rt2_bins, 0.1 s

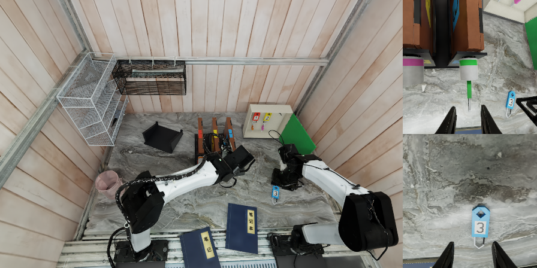R 232 -282 69, 9 2 -100, -35 -94 -5, 45. L 280 -70 164, 52 -31 -80, -3 -94 35, 28. Camera -106 90 878, 62 -3 -78, -4 -100 1

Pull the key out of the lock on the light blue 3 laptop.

0 128 128 128 128 128 128 129 128 128 128 128 128 128 177
